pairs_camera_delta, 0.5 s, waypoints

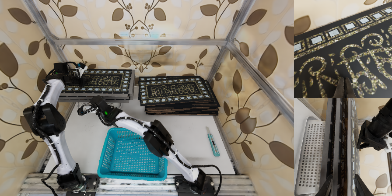R -320 13 751, -61 -39 69, -1 -87 -50, 34. L -412 -124 851, 38 -14 92, 87 38 -30, 0. Camera 798, -1 -64 -77

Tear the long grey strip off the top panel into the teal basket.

R: position x=+0 y=+1 z=+2 rotation rx=-0.3 ry=+0.1 rz=+0.2 grip=-1 | L: position x=+0 y=+12 z=+6 rotation rx=-3.1 ry=-0.2 rz=-1.0
